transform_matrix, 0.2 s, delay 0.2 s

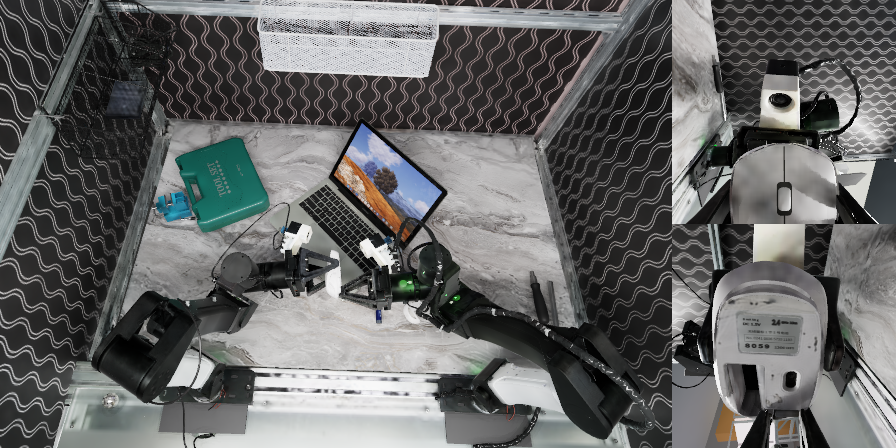R 160 16 204, -10 99 -11, 6 -11 -99, 21. L 203 42 211, 11 -99 10, 1 10 100, 57. Camera -110 44 989, 47 -1 -88, 3 -100 2
right matrix: 0.993 0.063 -0.096 0.160 0.102 -0.108 0.989 0.016 0.052 -0.992 -0.114 0.204; gripper: 0.021
left matrix: 0.994 0.006 0.110 0.203 0.109 0.099 -0.989 0.042 -0.017 0.995 0.098 0.211; gripper: 0.057

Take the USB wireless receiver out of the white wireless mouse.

right matrix: 0.993 0.064 -0.096 0.160 0.102 -0.108 0.989 0.016 0.053 -0.992 -0.113 0.203; gripper: 0.009
left matrix: 0.994 0.006 0.111 0.203 0.110 0.099 -0.989 0.042 -0.016 0.995 0.098 0.211; gripper: 0.047
